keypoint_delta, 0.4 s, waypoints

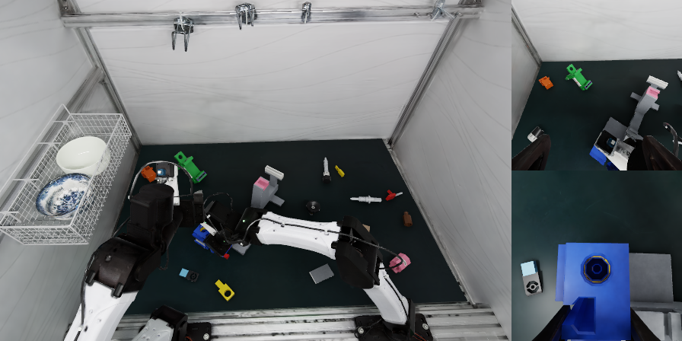R -132 780 377, -47 84 29, 54 1 84, 48. L -185 537 373, 2 47 89, 100 0 -2, 89. Camera 875, 0 77 64, 100 1 0

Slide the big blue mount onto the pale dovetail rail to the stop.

R499507501509502511496501489 L500500500500500500500500500
